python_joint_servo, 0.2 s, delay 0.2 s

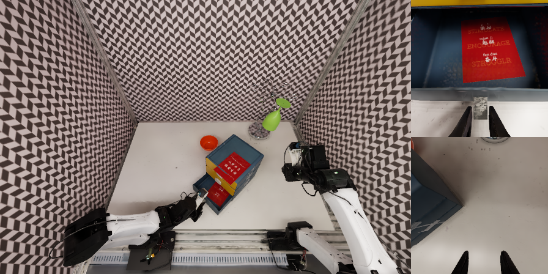R joints 5 53 60 -62 -1 0, 234 -284 232, 56 6 -83, 9 -100 -1, 30. L joints -63 58 8 10 -14 -10, 155 89 48, 54 -55 -64, -72 -70 -1, 17. Camera -113 55 889, 63 2 -78, 1 -100 -2
right.servo_j([0.090, 0.922, 1.051, -1.090, -0.009, 0.004])
right.gripper.move(0.030)
left.servo_j([-1.105, 1.015, 0.138, 0.169, -0.247, -0.178])
left.gripper.move(0.017)

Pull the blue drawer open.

left.servo_j([-1.157, 0.845, 0.229, -0.294, -0.238, -0.265])
left.gripper.move(0.015)
